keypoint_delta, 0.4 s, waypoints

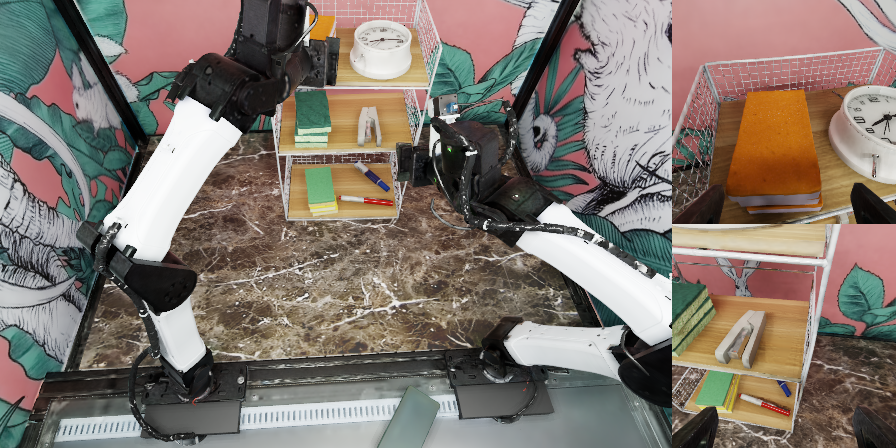R 161 498 519, -19 34 92, 98 1 20, 87. L -47 354 591, 19 31 93, 98 0 -20, 80. Camera 838, 0 82 57, 100 0 0

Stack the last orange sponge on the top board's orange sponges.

R500500500496500499504500501 L498494470498505501488505497
